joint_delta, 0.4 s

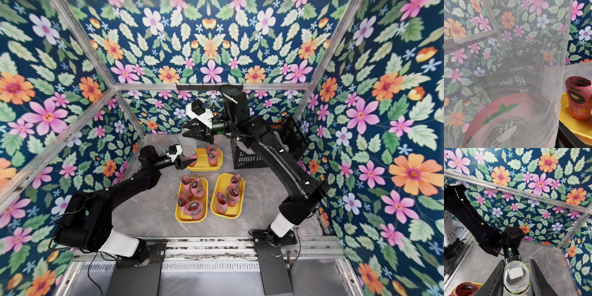R joints 32 95 114 -34 -54 -25, 296 34 476, 6 98 -17, 98 -2 21, 26. L joints -15 93 50 43 58 19, 363 53 264, 27 -96 -2, -91 -25 -32, 63. Camera -56 -50 803, 63 -7 -78, -11 -99 0

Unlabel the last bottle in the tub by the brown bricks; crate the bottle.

R501503520508497495474 L506513491469503516496
